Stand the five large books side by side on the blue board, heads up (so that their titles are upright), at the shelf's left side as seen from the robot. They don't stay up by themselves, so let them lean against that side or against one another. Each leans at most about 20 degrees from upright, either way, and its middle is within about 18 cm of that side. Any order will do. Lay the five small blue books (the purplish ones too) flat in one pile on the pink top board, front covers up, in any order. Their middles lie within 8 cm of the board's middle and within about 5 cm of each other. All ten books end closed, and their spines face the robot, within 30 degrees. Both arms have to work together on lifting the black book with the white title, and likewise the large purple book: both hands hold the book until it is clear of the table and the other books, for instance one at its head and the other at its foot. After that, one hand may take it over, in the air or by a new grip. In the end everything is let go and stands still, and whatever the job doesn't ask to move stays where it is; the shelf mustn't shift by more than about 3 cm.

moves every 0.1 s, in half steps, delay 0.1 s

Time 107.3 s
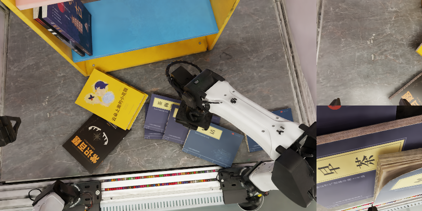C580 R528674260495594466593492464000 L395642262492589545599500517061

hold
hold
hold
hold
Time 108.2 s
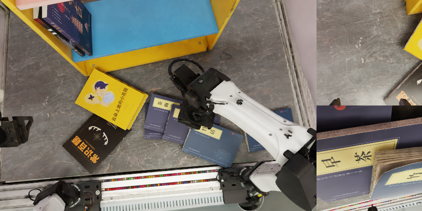C580 R530672261494595469595496469000 L405643264495587550600505502061

R553496510507466503508 L569526521513542524500
R553498508509464504510 L569528521513542524500
R553496510509464504500 L569526521515542526500
R553496508509462506510 L570526523517542525500
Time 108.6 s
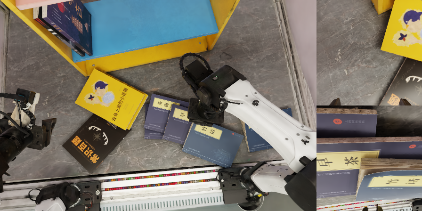C580 R537669264496597475599500484013 L421647266502583555595515473061

R551496510509462506507 L570528523519542525500
R538502505507470503500 L541518521516526517500
R536504505507470503508 L543518520516526517495
R538504507507468505508 L551518521518528519495
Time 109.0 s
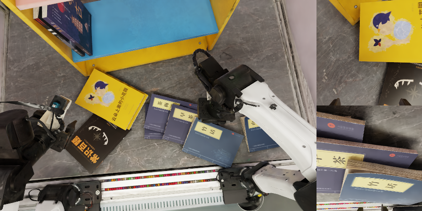C580 R542667266496598480600504498023 L432651268507580559586525456060

R534504506505474503505 L547518513515526515500
R534502508509472504508 L549520513515526515500
R534502508509468504508 L552518514520526517500
R529504504507472505500 L549516513517524515500
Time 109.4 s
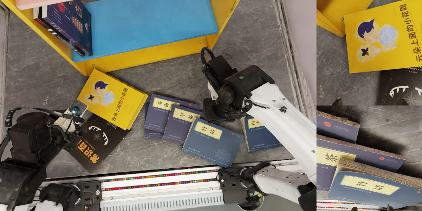C580 R547666267496598483599506510034 L442655268512578562575533443057

R531502510509472504508 L555518510517526515495
R531502510509468506508 L558514513521526516495
R526504509507472505505 L551516510517524513500
R529504511509470504509 L556520507517526515500
